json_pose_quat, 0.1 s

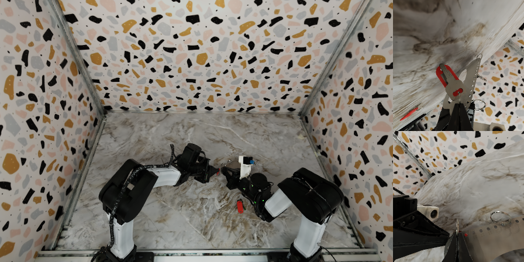R 339 -74 72, 78 59 -21, 41 -73 -54, 2. L 340 -34 65, 28 -78 -56, 75 -19 64, 2. Camera -115 75 875, 64 -2 -77, -1 -100 2
{"right": {"position": [0.339, -0.074, 0.072], "rotation": [0.363, -0.779, -0.027, -0.510], "gripper": 0.002}, "left": {"position": [0.340, -0.034, 0.065], "rotation": [0.464, 0.766, 0.438, -0.081], "gripper": 0.002}}

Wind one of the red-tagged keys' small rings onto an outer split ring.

{"right": {"gripper": 0.000}, "left": {"position": [0.333, -0.016, 0.095], "rotation": [0.471, 0.764, 0.433, -0.077], "gripper": 0.000}}
